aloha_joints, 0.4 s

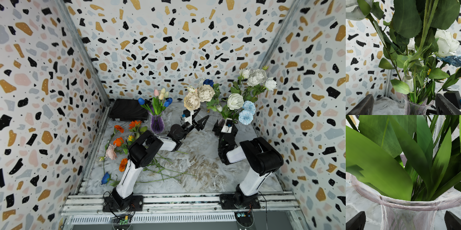R joints 14 101 24 79 32 -2, 408 -293 157, 95 -30 2, -30 -95 2, 93. L joints -46 126 72 81 11 -16, 389 -125 276, 50 -75 44, -86 -48 17, 70. Camera -130 61 881, 64 -2 -76, -2 -100 1
[-0.805, 2.199, 1.252, 1.410, 0.189, -0.286, 0.76, 0.253, 1.771, 0.416, 1.377, 0.557, -0.036, 1.00]

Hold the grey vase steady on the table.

[-0.805, 2.199, 1.252, 1.410, 0.189, -0.286, 0.60, 0.211, 1.808, 0.465, 1.377, 0.506, -0.038, 1.00]
